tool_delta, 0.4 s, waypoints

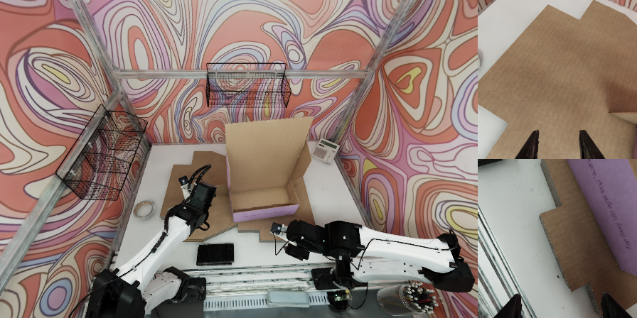R 192 733 236, -30 88 36, 37 -25 90, 70. L -175 723 390, -31 68 67, 86 -9 49, 35. Camera 887, 1 77 64, 100 -1 0

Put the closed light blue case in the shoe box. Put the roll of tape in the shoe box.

R430354496539461473501 L513373614543455498503
